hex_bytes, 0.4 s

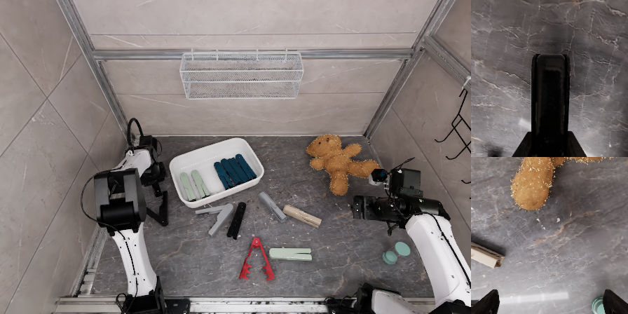R 418 712 375, 4 88 48, 100 0 -8, 91. L -334 833 563, -18 96 21, 89 7 45, 26. Camera 879, 0 77 64, 100 1 0

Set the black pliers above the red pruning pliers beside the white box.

8008008008008008000037DF8088817F98467F7D8A
